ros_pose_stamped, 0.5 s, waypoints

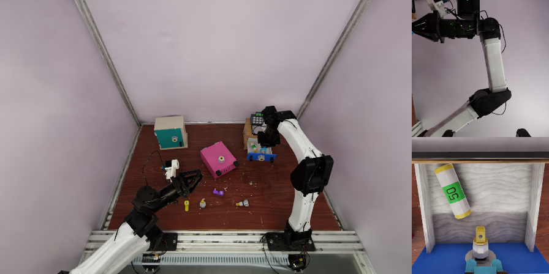R 416 -242 168, 17 -3 -98, -11 -99 1, 15. L 169 96 316, 50 -85 17, -18 9 98, 46. Camera -112 59 873, 64 1 -77, 0 -100 -2
right_pose: {position: {x: 0.4158, y: -0.2416, z: 0.1682}, orientation: {x: 0.994, y: -0.055, z: 0.088, w: 0.009}}
right_gripper: {position: 0.0148}
left_pose: {position: {x: 0.1690, y: 0.0959, z: 0.3156}, orientation: {x: 0.630, y: 0.134, z: 0.242, w: 0.726}}
left_gripper: {position: 0.0462}

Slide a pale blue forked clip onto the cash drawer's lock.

right_pose: {position: {x: 0.4125, y: -0.2403, z: 0.1707}, orientation: {x: 0.995, y: -0.053, z: 0.081, w: 0.015}}
right_gripper: {position: 0.0000}
left_pose: {position: {x: 0.1689, y: 0.0963, z: 0.3161}, orientation: {x: 0.629, y: 0.134, z: 0.242, w: 0.727}}
left_gripper: {position: 0.0467}
